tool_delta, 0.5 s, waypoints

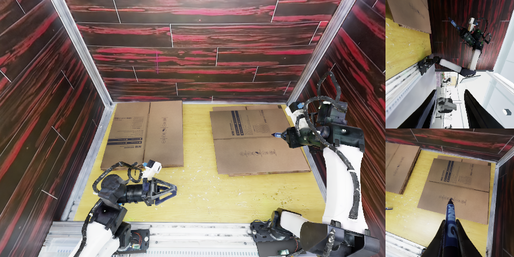R 344 579 411, -20 78 60, 96 4 26, 18. L -74 633 222, 100 0 7, 0 -100 -1, 49. Camera 874, 0 79 61, 100 1 0

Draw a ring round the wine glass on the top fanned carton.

R504522502489493507482 L500500500500500500501
